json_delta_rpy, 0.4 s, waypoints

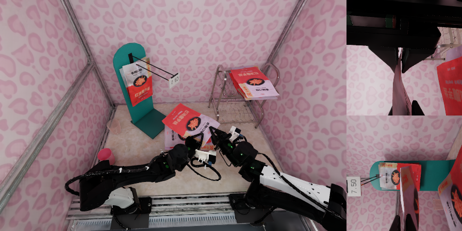R 266 -106 291, 89 46 6, 5 3 -100, 5. L 232 -50 284, 75 -66 -2, -3 0 -100, 15. Camera -145 95 870, 66 -2 -75, -3 -100 0

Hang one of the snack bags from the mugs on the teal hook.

{"right": {"position": {"x": 0.1, "y": 0.0, "z": -2.6}, "rotation": {"roll": -1.0, "pitch": 0.2, "yaw": -0.1}, "grip": 0.01}, "left": {"position": {"x": -0.1, "y": 0.6, "z": 2.7}, "rotation": {"roll": -0.3, "pitch": -0.1, "yaw": 0.1}, "grip": 0.01}}
